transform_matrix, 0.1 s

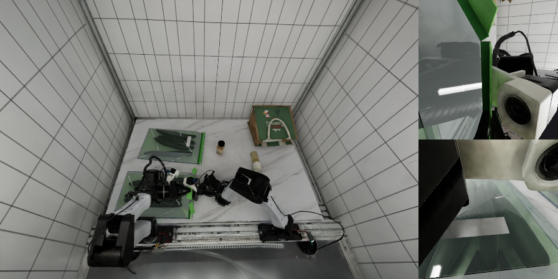R 209 177 29, 13 97 -19, 99 -13 -2, 18. L 170 136 100, 11 -97 -23, 0 -24 97, 1. Camera -137 67 909, 61 -4 -79, -2 -100 3
right matrix: 0.041 0.991 0.125 0.209 0.188 -0.131 0.973 0.177 0.981 -0.016 -0.192 0.029; gripper: 0.018
left matrix: 0.993 -0.005 0.114 0.170 0.110 -0.237 -0.965 0.136 0.032 0.972 -0.234 0.100; gripper: 0.001

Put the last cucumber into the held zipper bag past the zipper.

right matrix: 0.031 0.986 0.161 0.212 0.187 -0.164 0.969 0.180 0.982 0.000 -0.189 0.029; gripper: 0.031
left gripper: 0.000
